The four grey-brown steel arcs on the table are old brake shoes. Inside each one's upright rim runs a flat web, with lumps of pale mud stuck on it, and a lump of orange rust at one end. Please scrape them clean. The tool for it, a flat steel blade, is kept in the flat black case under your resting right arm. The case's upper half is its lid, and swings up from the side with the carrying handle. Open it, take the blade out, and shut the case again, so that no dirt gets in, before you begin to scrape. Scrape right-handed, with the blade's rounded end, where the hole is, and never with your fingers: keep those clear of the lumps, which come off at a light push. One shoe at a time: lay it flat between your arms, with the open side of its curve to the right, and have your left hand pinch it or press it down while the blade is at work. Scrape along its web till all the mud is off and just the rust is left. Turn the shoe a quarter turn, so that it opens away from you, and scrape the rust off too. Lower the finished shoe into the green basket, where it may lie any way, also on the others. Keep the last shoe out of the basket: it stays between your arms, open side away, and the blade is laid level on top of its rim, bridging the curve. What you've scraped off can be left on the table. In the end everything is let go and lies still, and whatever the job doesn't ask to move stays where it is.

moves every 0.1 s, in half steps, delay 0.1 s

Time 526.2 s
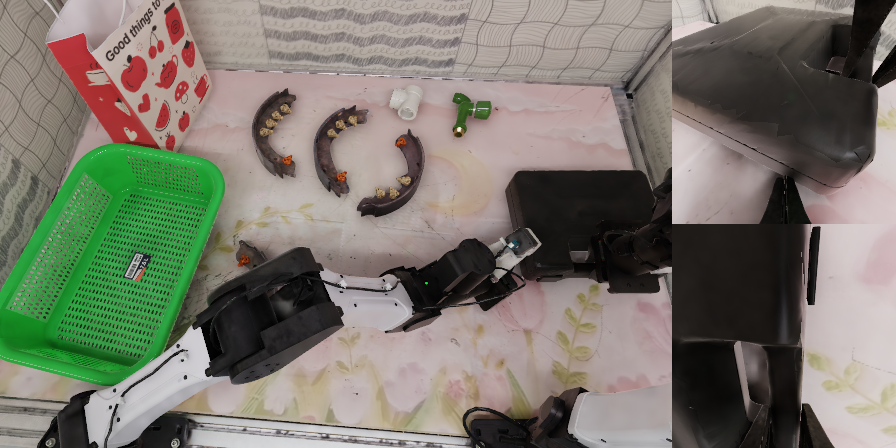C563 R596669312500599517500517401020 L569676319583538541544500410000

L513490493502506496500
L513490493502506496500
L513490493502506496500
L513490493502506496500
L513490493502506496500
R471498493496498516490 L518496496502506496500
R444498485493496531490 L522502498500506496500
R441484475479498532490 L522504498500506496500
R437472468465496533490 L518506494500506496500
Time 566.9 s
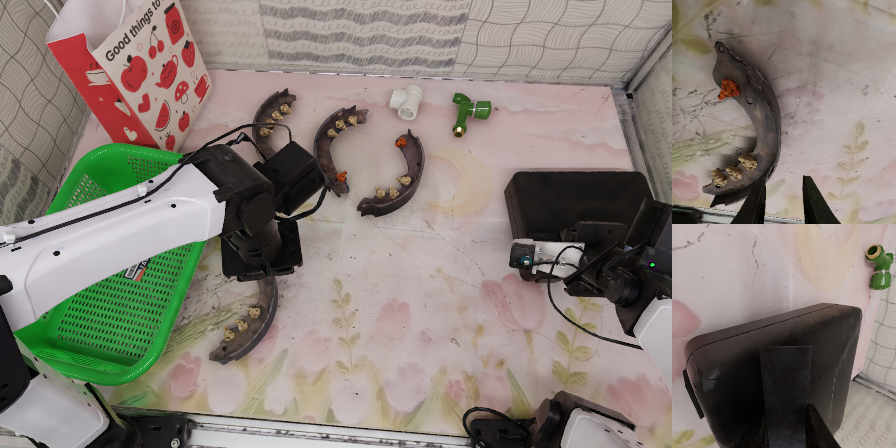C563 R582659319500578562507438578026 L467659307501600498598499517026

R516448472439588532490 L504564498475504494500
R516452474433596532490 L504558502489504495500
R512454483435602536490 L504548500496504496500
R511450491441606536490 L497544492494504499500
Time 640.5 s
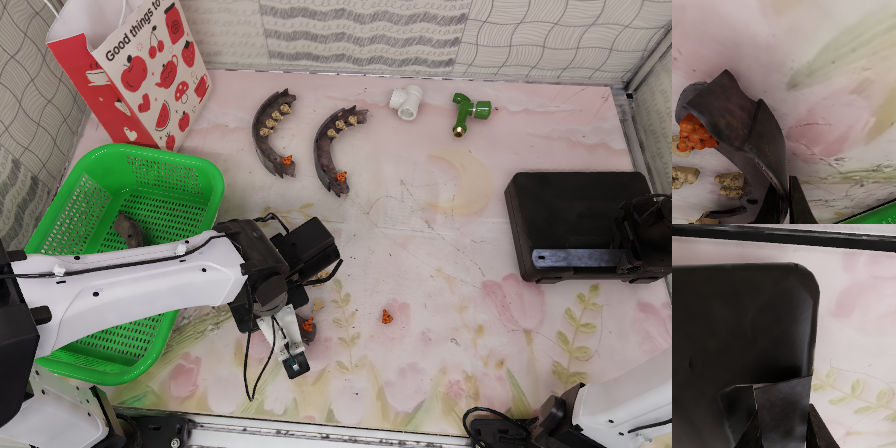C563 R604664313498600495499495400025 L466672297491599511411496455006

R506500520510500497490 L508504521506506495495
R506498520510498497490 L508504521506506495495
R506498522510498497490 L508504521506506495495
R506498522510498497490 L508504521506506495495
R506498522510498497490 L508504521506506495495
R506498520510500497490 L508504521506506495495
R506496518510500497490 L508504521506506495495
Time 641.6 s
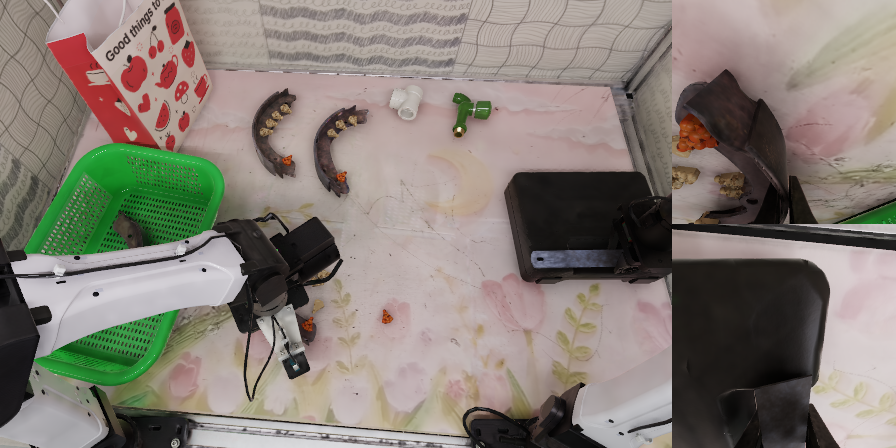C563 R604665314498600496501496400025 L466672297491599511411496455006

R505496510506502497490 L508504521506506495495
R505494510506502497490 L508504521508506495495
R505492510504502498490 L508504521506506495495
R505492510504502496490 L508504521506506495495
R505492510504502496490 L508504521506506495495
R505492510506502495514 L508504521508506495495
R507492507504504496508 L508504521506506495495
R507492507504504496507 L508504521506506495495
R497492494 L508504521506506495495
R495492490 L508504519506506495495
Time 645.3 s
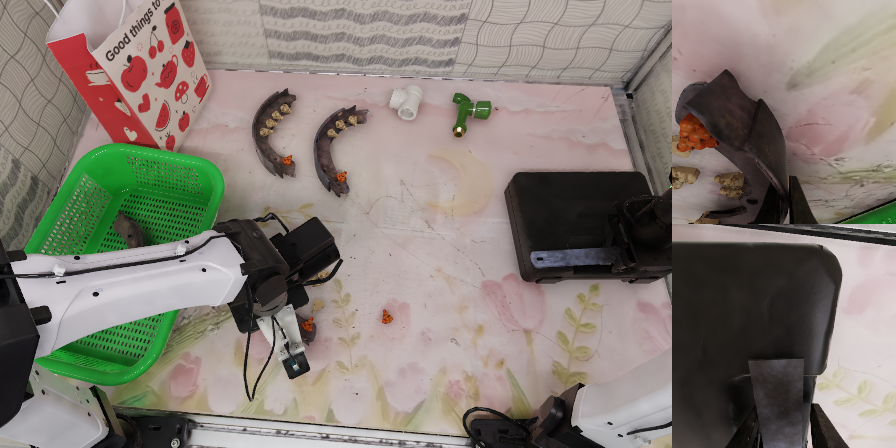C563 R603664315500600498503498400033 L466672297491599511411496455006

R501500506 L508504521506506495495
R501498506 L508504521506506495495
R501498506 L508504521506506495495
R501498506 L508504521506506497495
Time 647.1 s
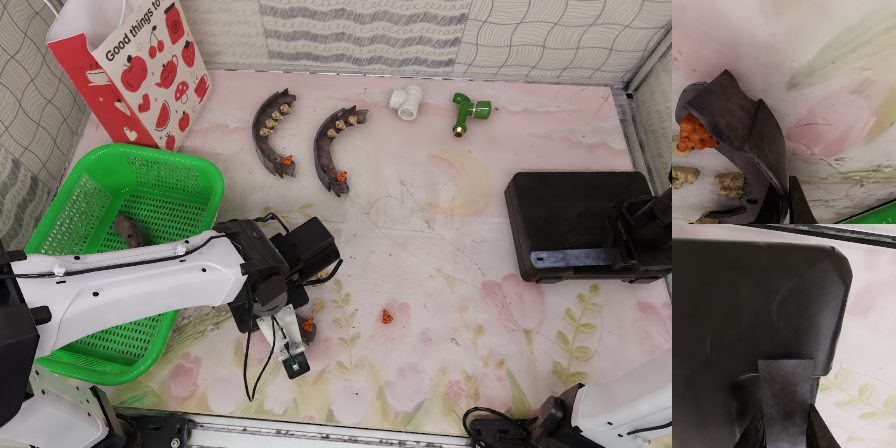C563 R603664315500600499506499400026 L466672297491599511411496455006

R500500500502500500475 L508504521506506495495
R500500500502500500475 L508504521506506497495
L508504521506506497495
L508504521506506495495
L508504521506506495495
L508504521506506495495
R498500496 L508504521506506497495
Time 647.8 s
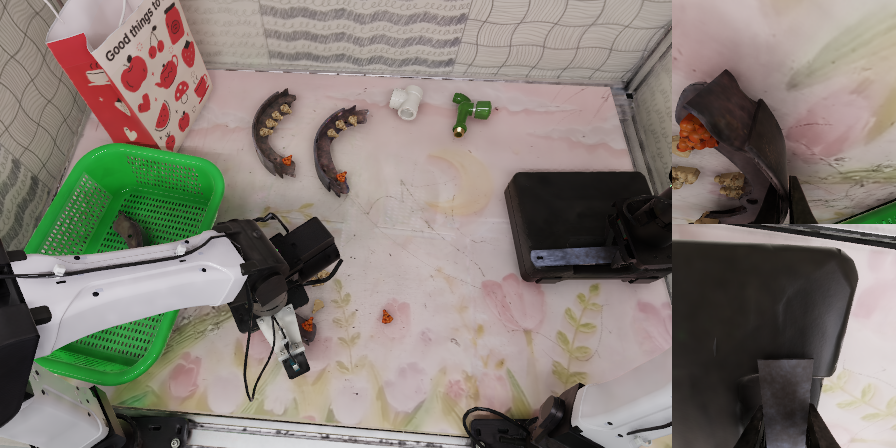C563 R603664316500600500506500400026 L466672297491599511411496455006

R497500494 L508504521506506497495
R498502496 L508504521506506495495
R498502496 L508504521506506495495
L508504519506506495495
L508504521506506495495
L508504521508506495495
L508504521508506495495
L508504521506506495495
L508504521506506497495
L508504521506506497495
R495470494496502502490 L508504521506506495495
R489438491496504504490 L508504521506506495495
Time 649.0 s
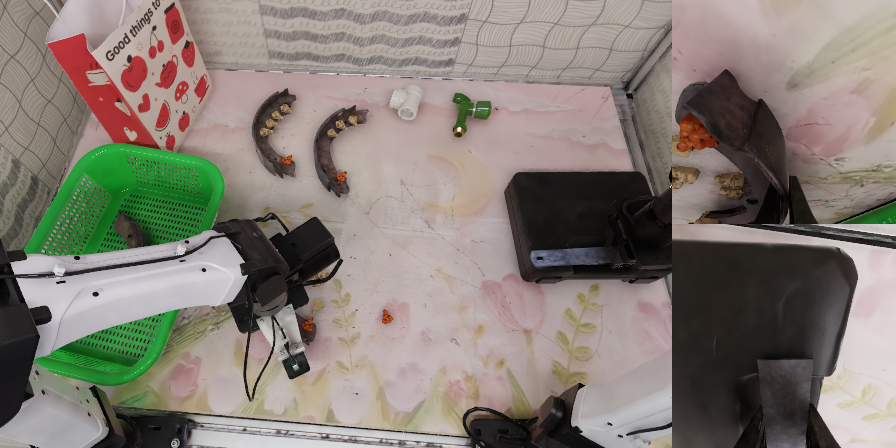C563 R603664316500600500506500400026 L466672297491599511411496455006

R471424517518506500490 L508504521506506497495
R454420546544508496490 L508504521506506497495
R407438557568508496490 L508504521506506495495
R371460562582508496490 L508504521506506495495
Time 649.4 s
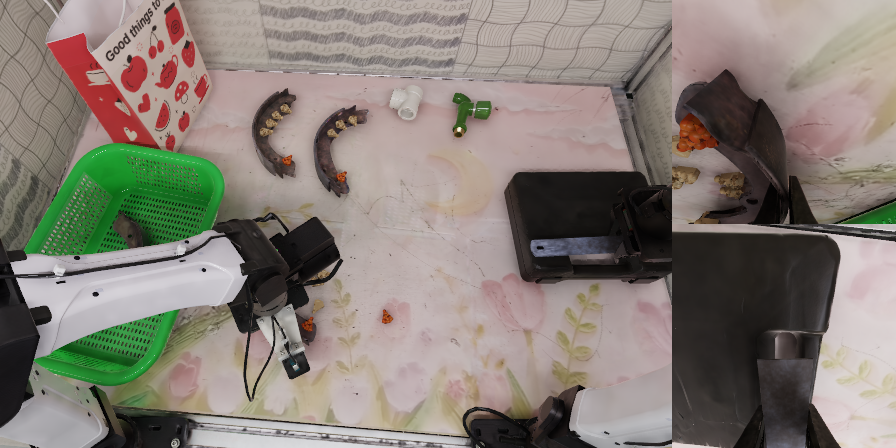C563 R598654317502599510505510401026 L466672297491599511411496455006

R355472562588510498490 L508504521506506497495
R358464571596512497490 L508504521506506497495
R363446581604516498490 L508504521506506495495
R365432585610520500490 L508504521506506495495
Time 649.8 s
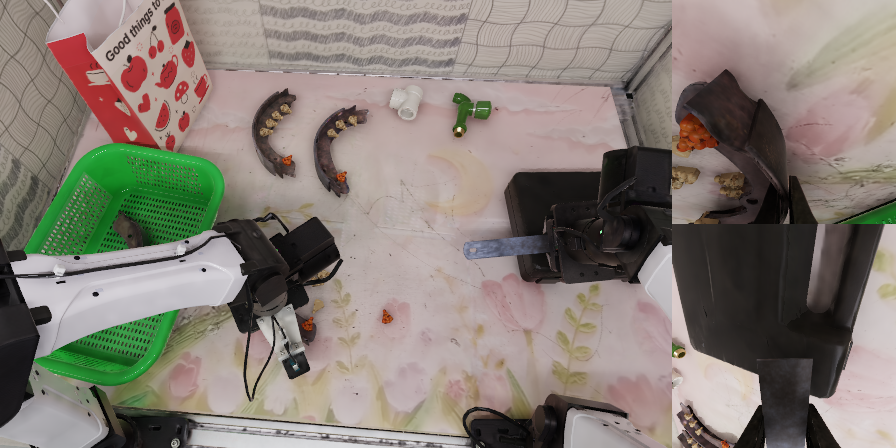C563 R571654317501590544510544411026 L466672297491599511411496455006

R361416581613522506490 L508504521506506497495
R357402578618522513490 L508504519506506497495
R351400566614522519490 L508504521506506495495
R348398554613520526490 L508504521506506495495
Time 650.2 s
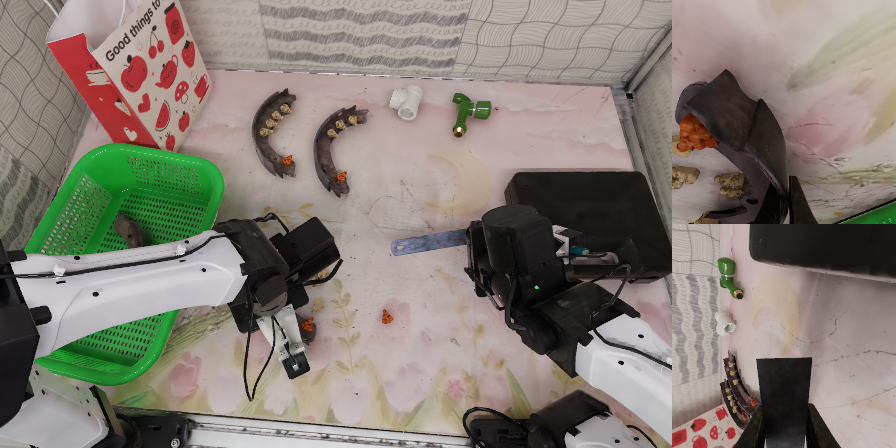C563 R543652322498563577518576438026 L466672297491599511411496455006

R358420545597514525490 L508504521506506495495
R361444535582508522490 L508504521506506497495
R383470535562504518490 L508504521508506497495
R399496534541498512490 L508504521506506497495
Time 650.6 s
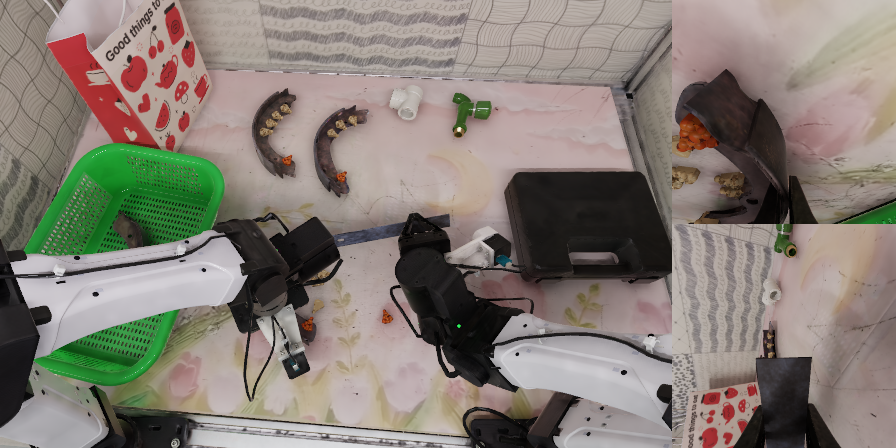C563 R521654325495536593521591465026 L466672297491599511411496455006

R431494541529502513490 L508504521506506495495
R454482546524506518490 L508504521506506495495
R473472537520508518490 L508504521506506497495
R488474527515510515490 L508504519506506497495
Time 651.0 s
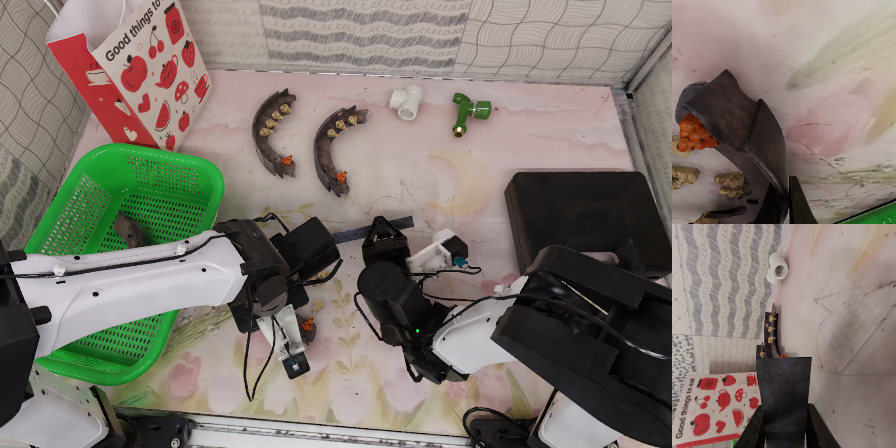C563 R511660328492530595524593472026 L466672297491599511411496455006

R495486514515512513490 L508504519506506495495
R495500511515516515490 L508504521506506495495
R491522507513518511490 L508504521506506497495
R484530501511516511490 L508504521506506497495
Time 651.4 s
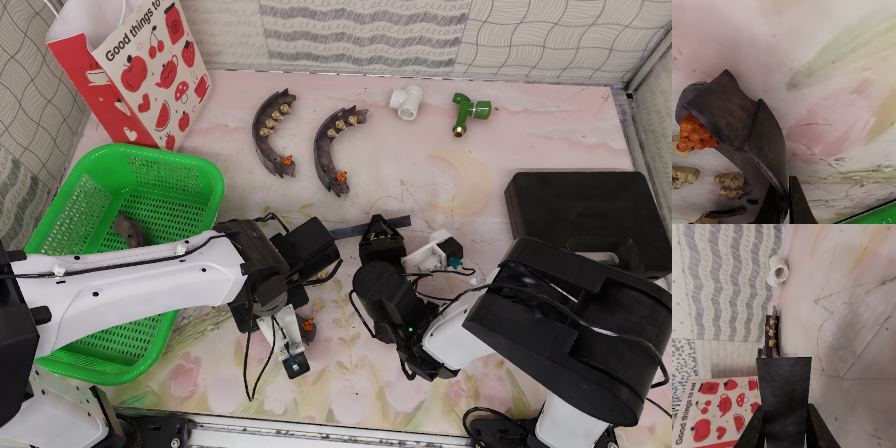C563 R510663330496528596522594474026 L466672297491599511411496455006

R478512504511510511490 L508504521506506495495
R472504507507500507490 L508504519506506495495
R461498508504484504490 L508504521506506497495
R447496509504472504490 L508504521508506495495
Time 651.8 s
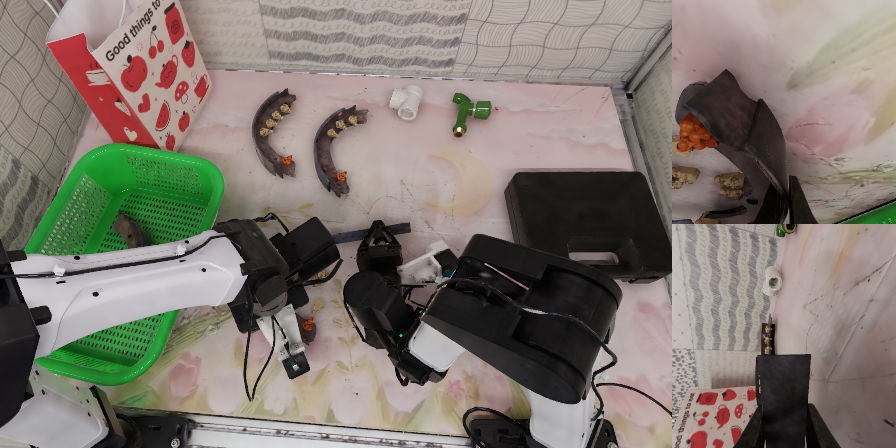C563 R511666329502525597519595475026 L466672297491599511411496455006

R431494510504456502490 L508504521506506495495
R417496510504440502490 L508504521506506497495
R410496508504432500490 L508504521506506497495
R408498505504426498490 L508504521506506495495
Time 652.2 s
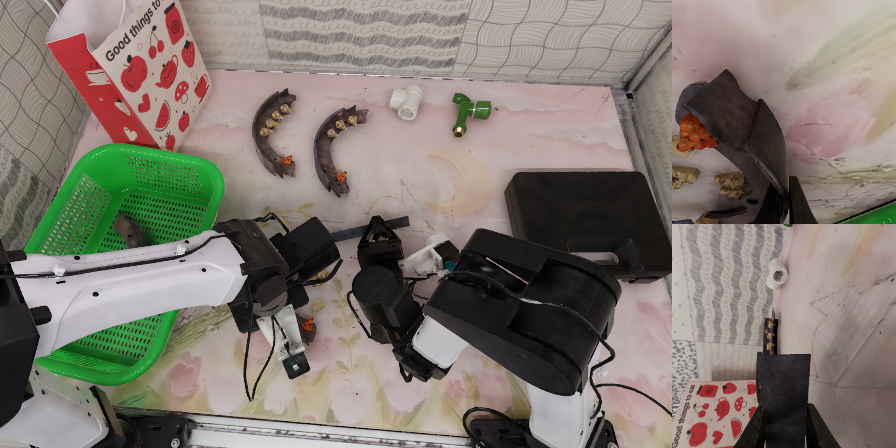C563 R510665331497524597522595478026 L466672297491599511411496455006

R414494500504428496490 L508504521506506495495
R421492495504432496490 L508504521506506497495
R453494486502452500490 L508504521506506497495
R473498472500466500490 L508504521508506495495
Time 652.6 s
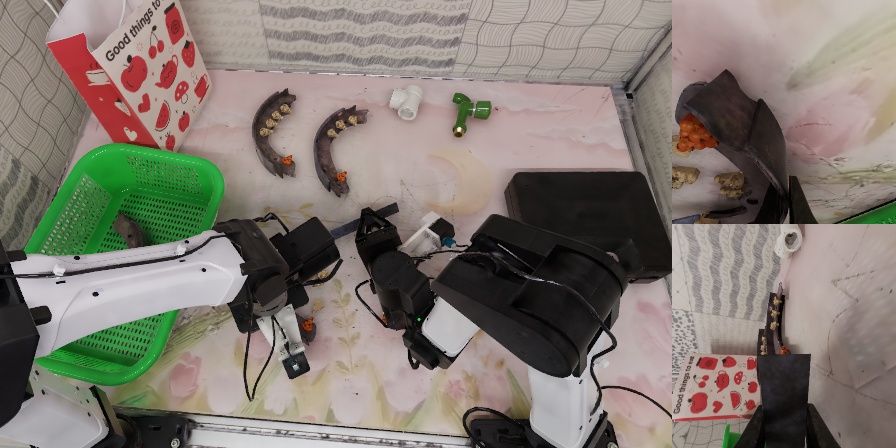C563 R506665335478524594529594482026 L466672297491599511411496455006

R485490465498474498490 L508504521506506497495
R491482465498476496490 L508504519506506497495
R496454478502482502490 L508504519506506497495
R505426493509490509490 L508504519506506495495
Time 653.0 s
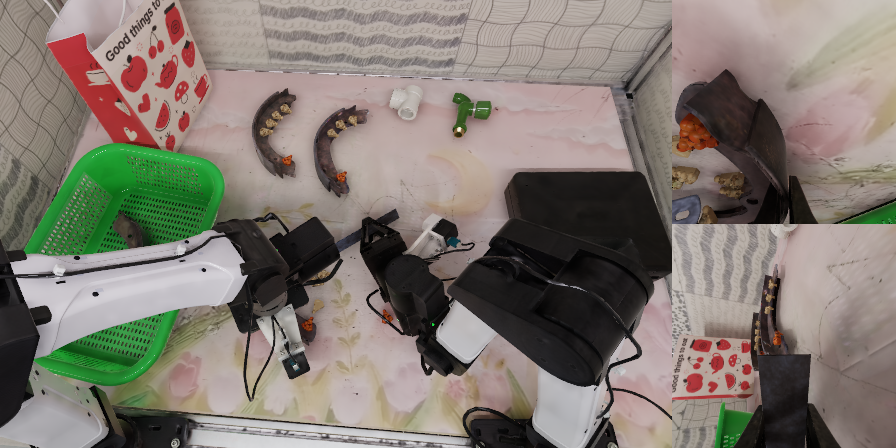C563 R506665330467529590534592482026 L466672297491599511411496455006

R504436504511496509490 L508504519506506497495
R501460506509498507490 L508504519506506497495
R496486504506498503490 L508504519506506497495
R496492504 L508504519506506495495
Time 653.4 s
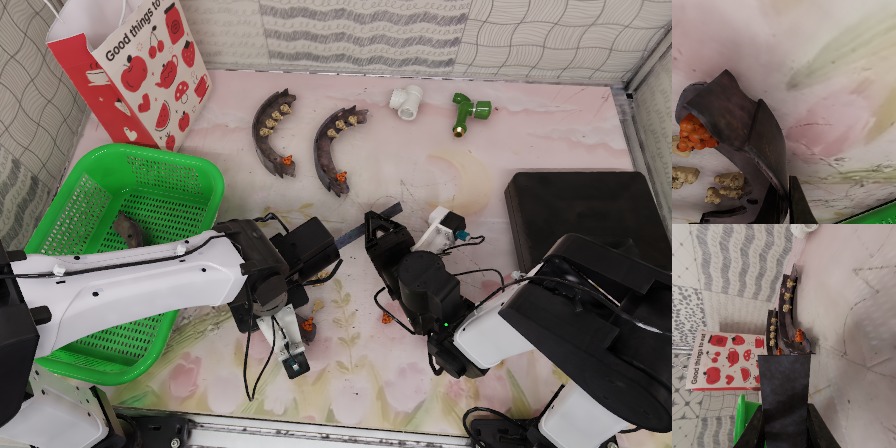C563 R507658329464526590531594485026 L466672297491599511411496455006

R497488506506498503490 L508504519506506497495
R497488506506500503490 L508504519506506497495
R497488506506500503490 L508504519506506497495
R497486506507500505490 L508504519506506497495
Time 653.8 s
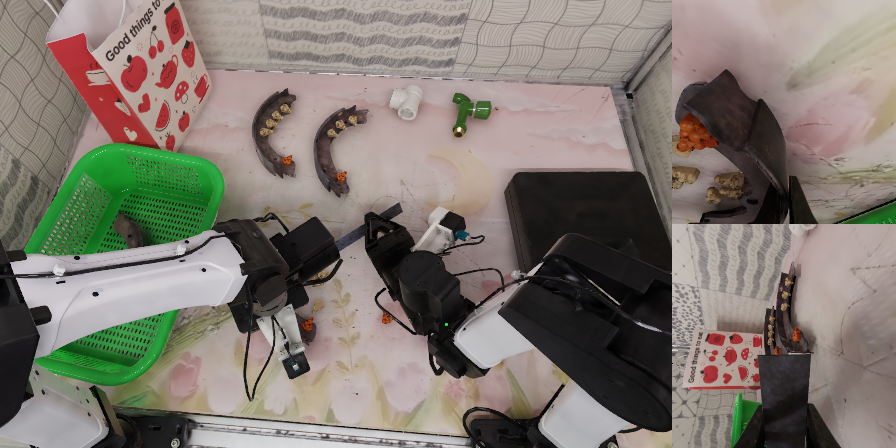C563 R507658329464527589532593485026 L466672297491599511411496455006

R496486504505500506490 L508504519506506497495
R496488504 L508504519506506497495
R498492502 L508504519506506497495
R498494502 L508504521508506497495
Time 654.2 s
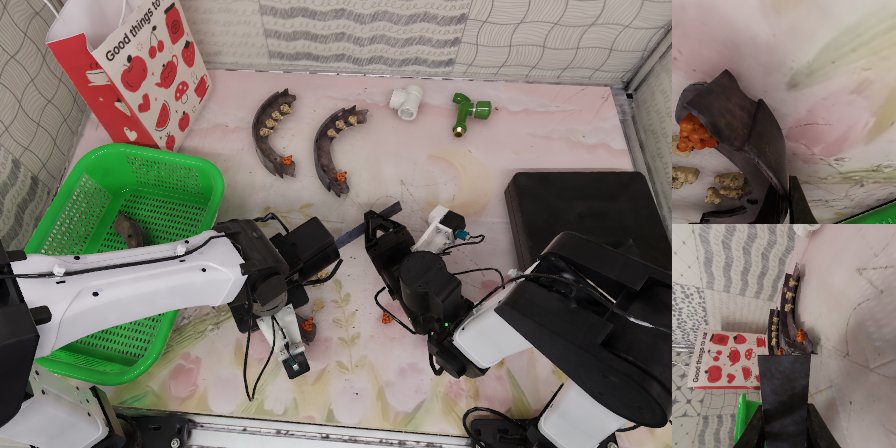C563 R507657330463524590531594487026 L466672297491599511411496455006

L508504519506506497495
L508504519506506495495
L508504519506506497495
R478510498485458489490 L499490512504504500495
R457524494470414481490 L490476503502502504495
R465510507468400479490 L486450495502496504495
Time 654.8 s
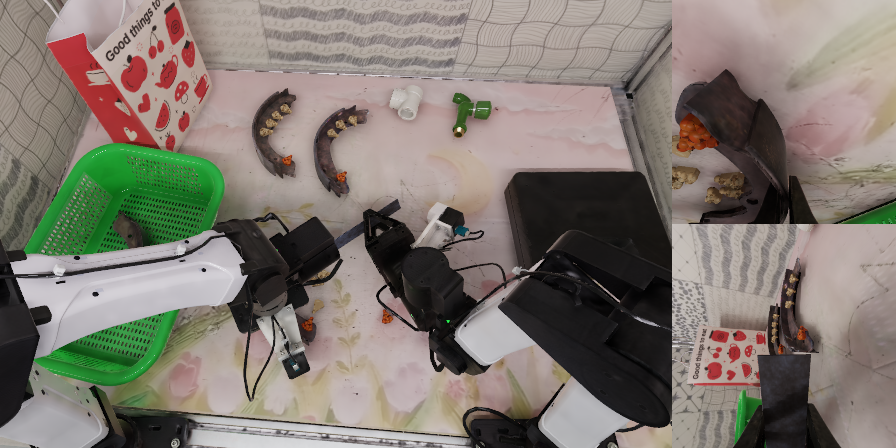C563 R506657331457527586533594487026 L466672297491599511411496455006

R466500505468400483490 L483424490502490504495
R470498499470404485490 L490410481504464500495
R478496496471408487490 L496402474508440497495
R480486500475416490490 L517414464512410495495
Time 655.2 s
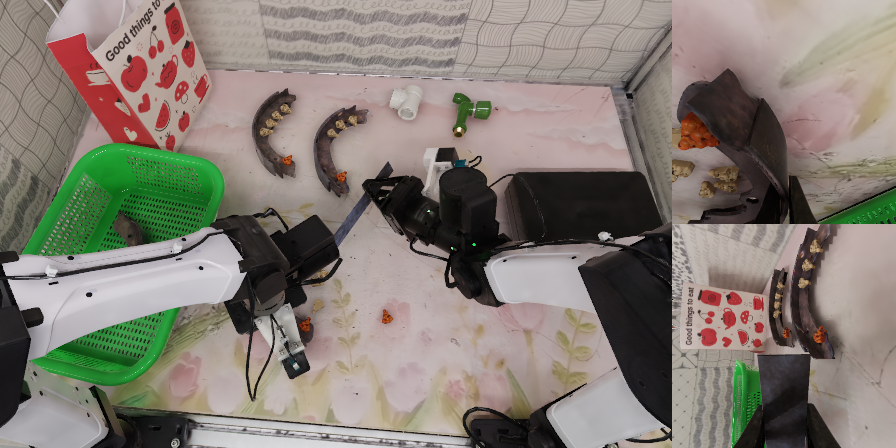C563 R506652342431537562542590494026 L464669295487599508414493449006

R480484504479422494490 L534428459515390493495
R470502485482430498490 L546442458514382495495
R463512469486436503490 L548454459510380499495
R457520452487440507490 L549464469506380503495
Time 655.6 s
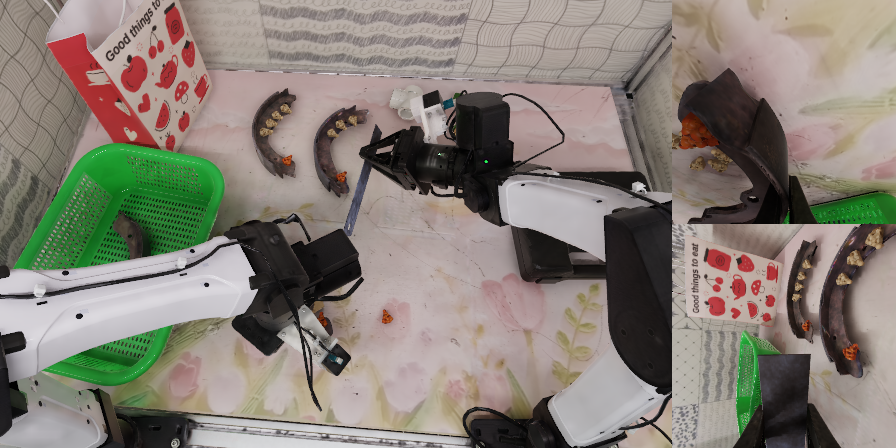C563 R504644351416539537544589507026 L471664288487599505445498416006

R457518450487444509490 L548464477507382505495
R457512450489444511490 L549464491507384505495
R457508448489444513490 L550464499505386508495
R455508446487444513490 L549472511505398506495
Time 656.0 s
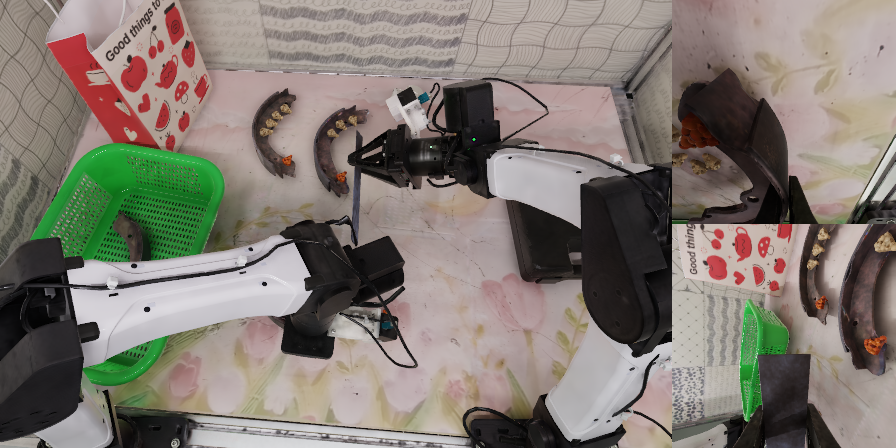C563 R499645349409537518540591514026 L481664286487599499489498401006

R454508440487444513490 L546482518503410506495
R457508444487448513490 L519498512503440506495
R461508449489454513490 L499512506502466504495
R472520454491466511490 L480516498501486508495
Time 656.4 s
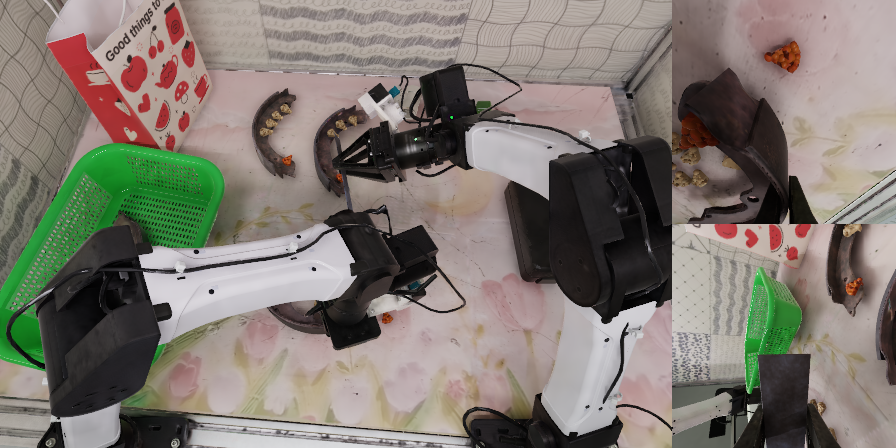C563 R492646347406532495530592526026 L494668289491599495533499406006

R480530456491476507490 L467520493499494510495
R491542451488486505490 L463514491497494514495
R495548450488490505490 L459520490498496516495
R501558442484492503490 L455512488496496518495
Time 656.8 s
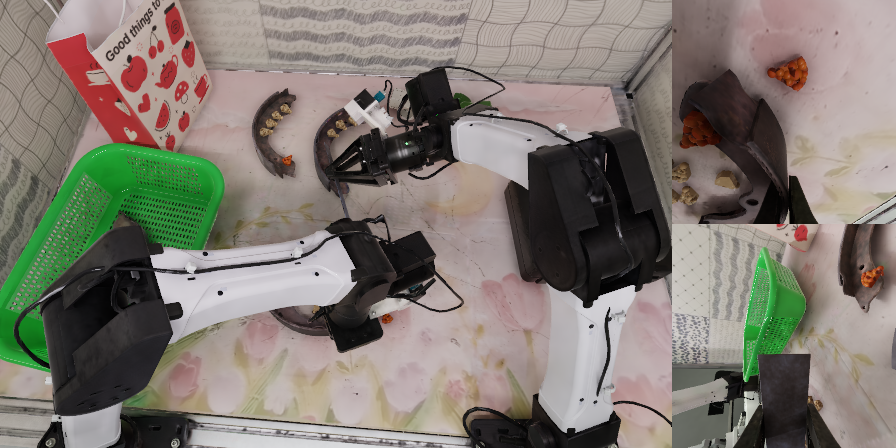C563 R490650345406531487526592530026 L495672289493600497535499406006

R502558438482492504490 L453510488496496518495
R499538450484492503490 L453508488494496521495
R496520462486492505490 L453508486494496521495
R491506473488492505490 L453508486494496521495
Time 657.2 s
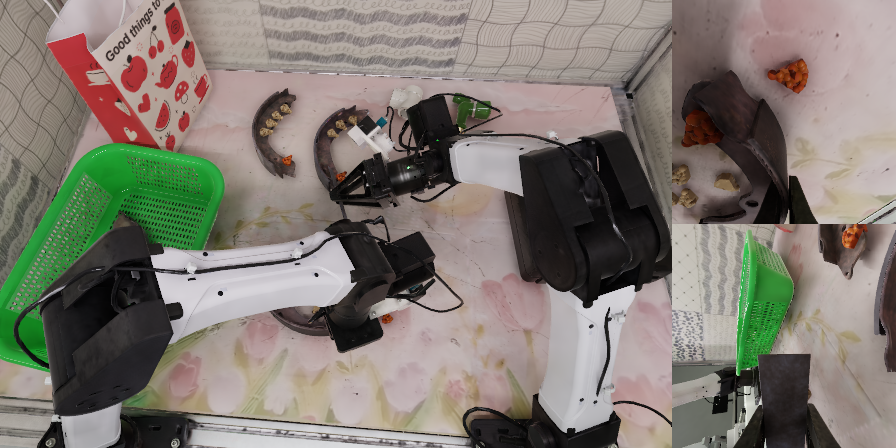C563 R492657339406532486527592527026 L495672289494600497535499406006

R491504473488492505490 L453508488494496521495
R493506471486494505490 L453508488494496521495
R493506471486494505490 L453508486494496521495
R495506472486494503490 L453508486494496521495
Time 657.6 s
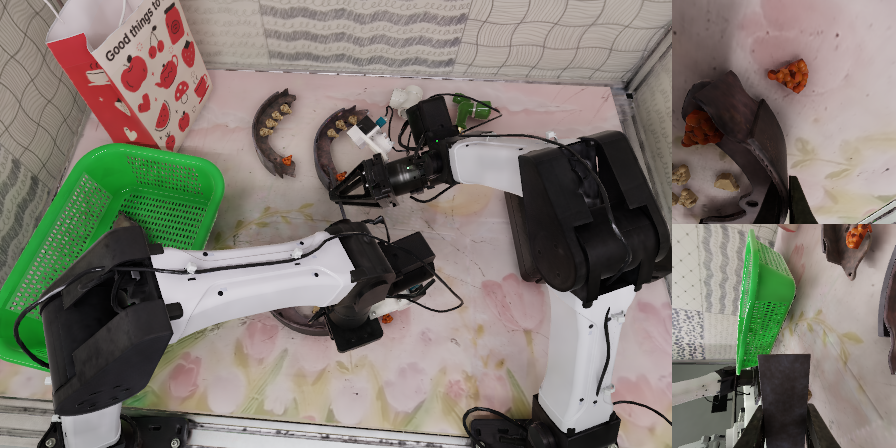C563 R491657339406531485526593528026 L495672289494600497535499406006

R496504482490496501490 L453508488494496521495
R499502490492498501490 L453508488494496521495
R502502496 L453508486494496521495
L453508486494496521495
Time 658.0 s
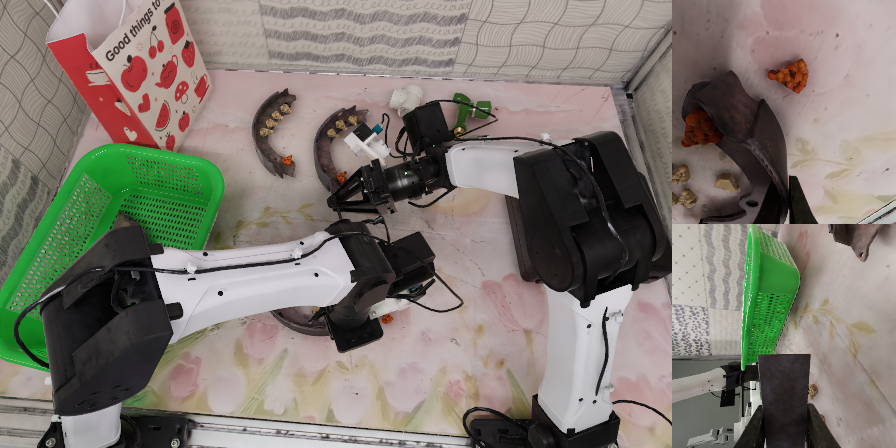C563 R490658336406528482524594524026 L495672289494600497535499406006

L453508488494496521495
L453508488494496521495
L453508488494496521495
L453508488494496521495
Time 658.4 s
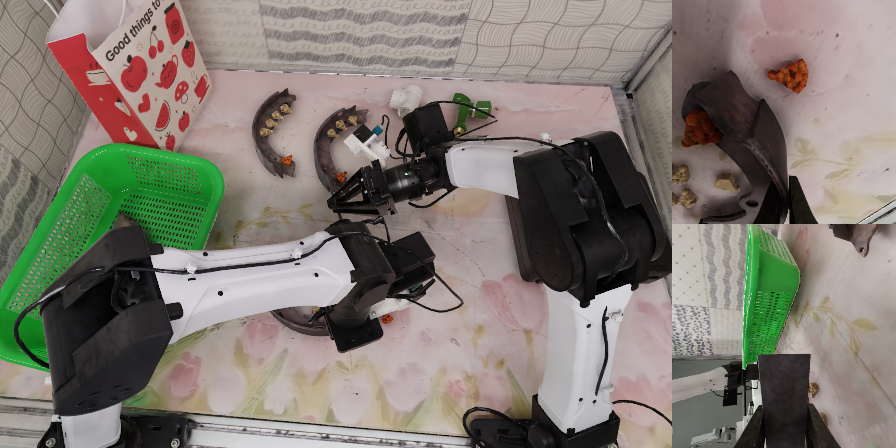C563 R490658336406528481524594523026 L495672289494600497535499406006

R524500502502504500490 L453508488494496521495
R546500502502508500490 L453508486494496521495
R546500502502508500490 L453508488494496521495
R539492506504508502490 L453508488494496521495
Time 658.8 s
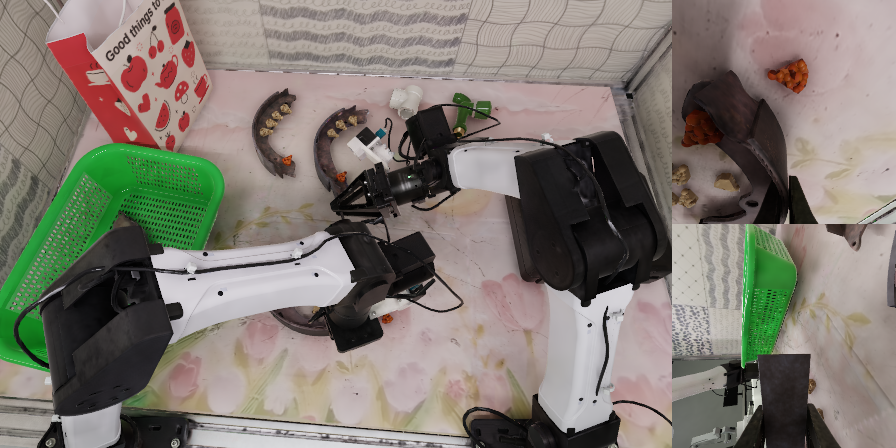C563 R493659335406529482525595521026 L495672289494600497535499406006

R518496504510504503490 L453508486494496521495
R508506497512502503490 L453508486494496521495
R503518492510500503490 L453508486494496521495
R503526492510500503490 L453508488494496521495
